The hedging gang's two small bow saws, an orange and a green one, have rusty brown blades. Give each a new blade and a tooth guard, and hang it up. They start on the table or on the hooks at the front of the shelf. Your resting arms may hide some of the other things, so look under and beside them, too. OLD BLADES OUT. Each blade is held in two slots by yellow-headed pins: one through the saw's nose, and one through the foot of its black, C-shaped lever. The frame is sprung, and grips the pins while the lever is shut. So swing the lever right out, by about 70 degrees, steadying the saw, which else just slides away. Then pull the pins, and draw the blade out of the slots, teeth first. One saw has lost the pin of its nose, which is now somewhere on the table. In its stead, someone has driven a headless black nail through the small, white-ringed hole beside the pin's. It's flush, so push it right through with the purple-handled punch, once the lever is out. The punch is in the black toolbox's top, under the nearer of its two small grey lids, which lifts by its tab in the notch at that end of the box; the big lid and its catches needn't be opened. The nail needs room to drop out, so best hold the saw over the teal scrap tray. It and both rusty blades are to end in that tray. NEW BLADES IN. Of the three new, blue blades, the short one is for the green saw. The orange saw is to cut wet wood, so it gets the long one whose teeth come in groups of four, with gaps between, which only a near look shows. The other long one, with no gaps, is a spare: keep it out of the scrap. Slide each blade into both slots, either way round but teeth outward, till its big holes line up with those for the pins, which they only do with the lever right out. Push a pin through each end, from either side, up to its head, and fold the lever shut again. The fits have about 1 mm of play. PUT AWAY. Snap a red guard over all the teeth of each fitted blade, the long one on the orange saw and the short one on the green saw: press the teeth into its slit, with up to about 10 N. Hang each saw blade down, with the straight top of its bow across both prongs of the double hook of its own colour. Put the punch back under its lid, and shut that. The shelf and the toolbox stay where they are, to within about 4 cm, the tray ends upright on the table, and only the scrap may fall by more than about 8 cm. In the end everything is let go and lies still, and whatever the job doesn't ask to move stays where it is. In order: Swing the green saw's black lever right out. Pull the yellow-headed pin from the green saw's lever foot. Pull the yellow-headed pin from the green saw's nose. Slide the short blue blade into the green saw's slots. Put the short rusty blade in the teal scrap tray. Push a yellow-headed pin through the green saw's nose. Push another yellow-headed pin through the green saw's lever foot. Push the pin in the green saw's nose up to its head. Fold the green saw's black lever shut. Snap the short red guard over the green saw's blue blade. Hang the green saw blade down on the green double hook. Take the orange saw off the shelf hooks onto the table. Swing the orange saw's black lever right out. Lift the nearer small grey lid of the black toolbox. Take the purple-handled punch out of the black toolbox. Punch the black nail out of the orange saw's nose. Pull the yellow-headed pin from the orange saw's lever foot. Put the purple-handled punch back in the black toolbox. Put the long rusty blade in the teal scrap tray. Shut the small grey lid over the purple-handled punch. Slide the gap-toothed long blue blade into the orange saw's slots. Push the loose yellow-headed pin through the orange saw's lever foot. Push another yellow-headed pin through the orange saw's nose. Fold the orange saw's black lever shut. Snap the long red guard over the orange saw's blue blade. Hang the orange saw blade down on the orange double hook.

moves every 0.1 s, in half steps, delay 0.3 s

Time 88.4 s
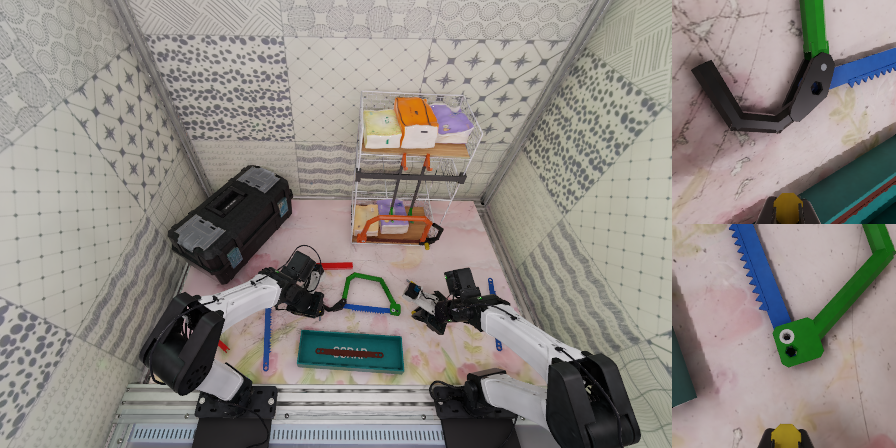C551 R562713333452583530555502583013 L487708338545589508586460467013

R433436532543500563490 L547454538561542466490
R450450539539498552490 L548452539561544466490
R468464546536498541490 L547450538563542464490
R479456546535498530490 L545450539563542464490
R483444541534496522490 L542452537561542466490
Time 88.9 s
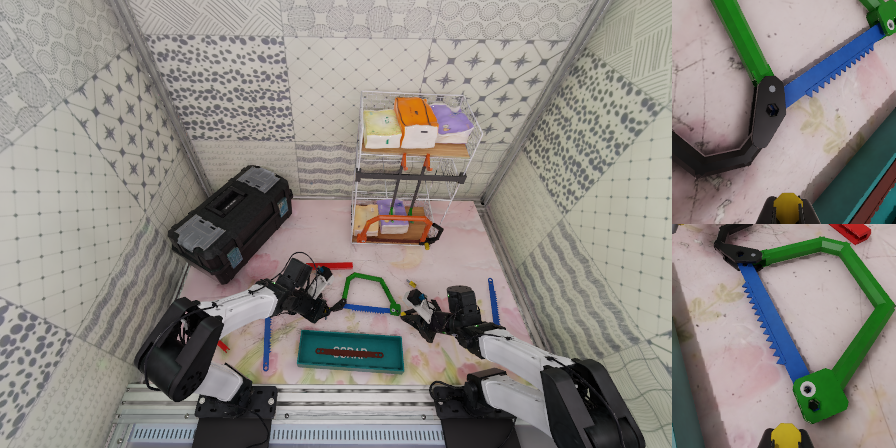C551 R553716333433561542559509580013 L492708339559579514569460440013

R483432538535494517490 L542454537561542466490
R485444529527494515490 L541458532560542467490
R487454521519494511490 L539460528560542467490
R488460516516496509490 L539456528561542466490
R490468515513496506490 L535458527561542466490
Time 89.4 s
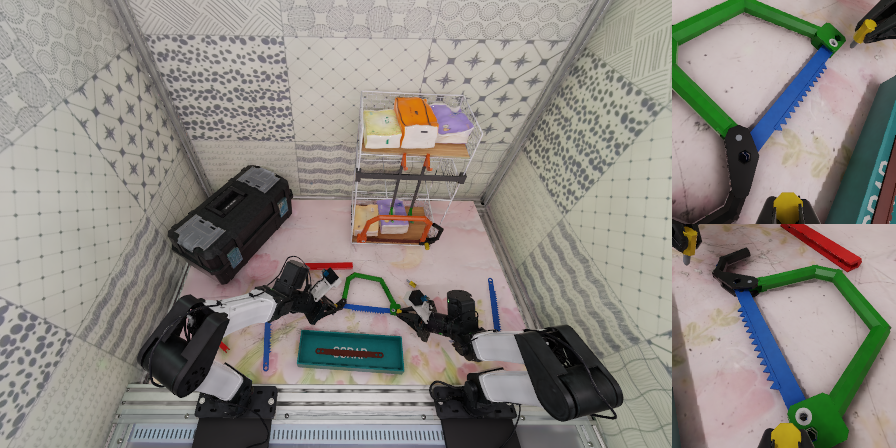C551 R550716336427550547559509580013 L498706342574565516546468417013

R493472515512498505490 L530458526563542464490
R495482512507498504490 L523466525552532471490
R498488509 L516472524542522476490
R499496504 L510476525534514482490
L506482524529510485490
